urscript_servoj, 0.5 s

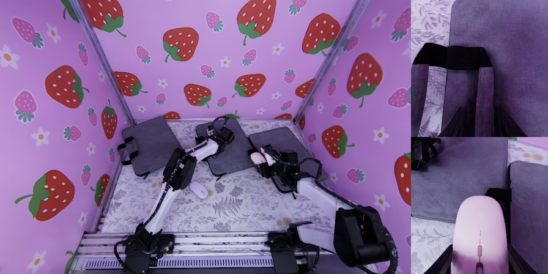R joints 7 70 33 -5 -13 -12, 329 -224 115, 68 32 -66, 42 -91 -1, 58. L joints -38 140 113 -37 -32 -44, 501 29 47, 63 19 -75, 26 -97 -3, 41. Camera -123 63 879, 64 0 -77, -1 -100 -1
servoj([0.1285, 1.2208, 0.5686, -0.0851, -0.2320, -0.2042]) # right
rq_move(98) # right
servoj([-0.6669, 2.4444, 1.9808, -0.6397, -0.5671, -0.7723]) # left
rq_move(144) # left

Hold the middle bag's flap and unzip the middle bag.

rq_move(114) # right
servoj([-0.7485, 2.2734, 1.8844, -0.7275, -0.6448, -0.8663]) # left
rq_move(141) # left
